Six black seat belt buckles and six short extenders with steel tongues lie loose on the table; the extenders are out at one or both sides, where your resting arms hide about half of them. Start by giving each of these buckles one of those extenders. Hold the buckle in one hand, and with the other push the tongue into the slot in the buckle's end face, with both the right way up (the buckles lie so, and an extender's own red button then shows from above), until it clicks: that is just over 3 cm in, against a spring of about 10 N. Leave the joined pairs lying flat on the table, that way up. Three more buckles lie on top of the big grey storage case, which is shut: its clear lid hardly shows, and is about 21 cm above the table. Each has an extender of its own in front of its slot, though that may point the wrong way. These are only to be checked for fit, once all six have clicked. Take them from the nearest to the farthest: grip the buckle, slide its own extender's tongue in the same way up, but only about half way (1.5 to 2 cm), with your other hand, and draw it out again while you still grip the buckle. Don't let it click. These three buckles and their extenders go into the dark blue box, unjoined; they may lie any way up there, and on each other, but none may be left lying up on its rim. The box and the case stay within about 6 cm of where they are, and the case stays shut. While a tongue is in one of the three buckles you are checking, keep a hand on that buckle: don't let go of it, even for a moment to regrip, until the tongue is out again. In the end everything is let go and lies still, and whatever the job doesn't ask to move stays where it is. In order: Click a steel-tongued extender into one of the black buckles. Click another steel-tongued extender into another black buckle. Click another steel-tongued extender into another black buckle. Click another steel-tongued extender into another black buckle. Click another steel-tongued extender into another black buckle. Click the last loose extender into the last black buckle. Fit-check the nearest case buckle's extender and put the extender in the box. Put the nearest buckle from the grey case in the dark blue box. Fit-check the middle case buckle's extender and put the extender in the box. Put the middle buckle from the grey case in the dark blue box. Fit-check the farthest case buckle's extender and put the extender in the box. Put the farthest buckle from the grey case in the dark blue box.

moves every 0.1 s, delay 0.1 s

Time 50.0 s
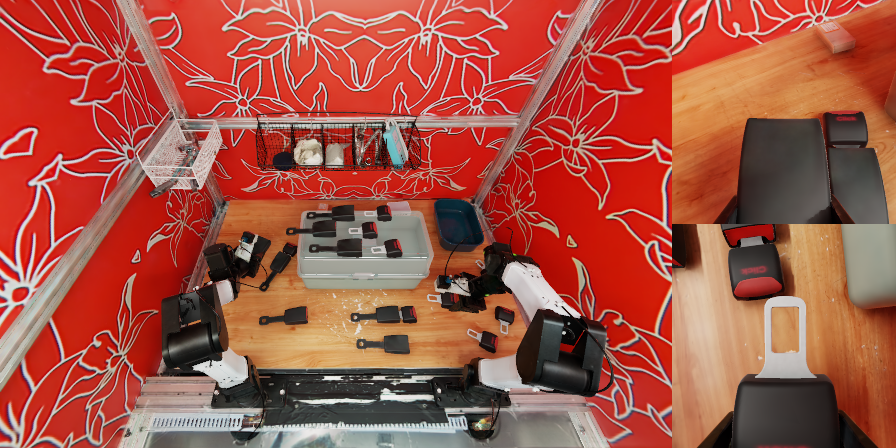C549 R583695342458590506508497600053 L432693381529544585590518460049

R458468501502496504490 L535483432507525503490
R458469501501496505490 L541486431506527501490
R459469501501496505490 L547490430505528499490
R459472502499496504490 L551493430504529497490
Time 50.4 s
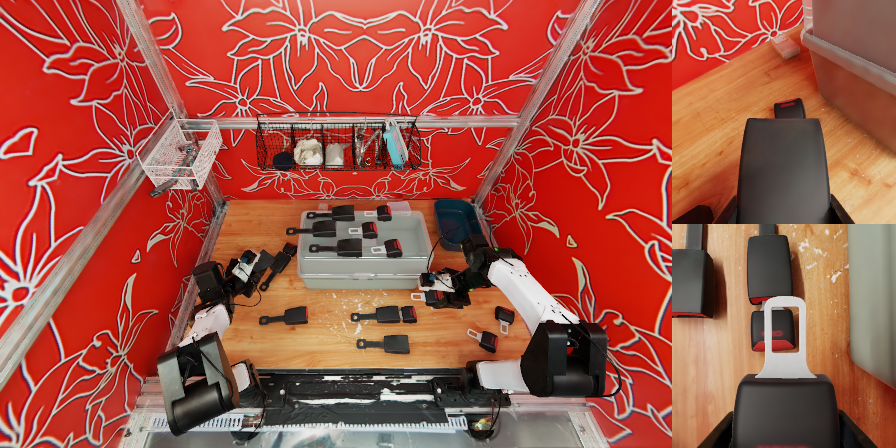C549 R569689341455589502499498600053 L440687362543541581580525445049

R458476503498496504490 L554496429502530495490
R458476503498496504490 L557497431500530494490
R458476503498496504490 L559497433499529493490
R459474503500497504490 L562497439497528492490
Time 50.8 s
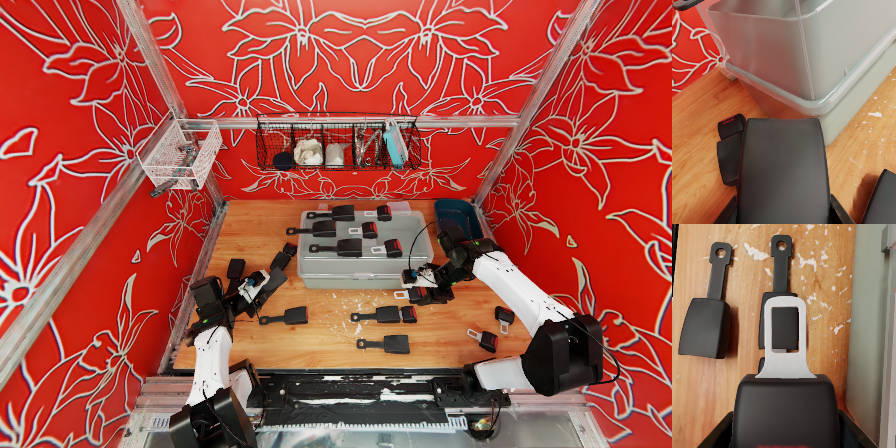C549 R555684340454589495490500599053 L453684345561539569564527429049

R459474503501497504490 L564497444496527491490
R462478503500497504490 L559497456493524491490
R464480504500497504490 L552497466492519491490
R473494502499498503490 L547495481489514492490
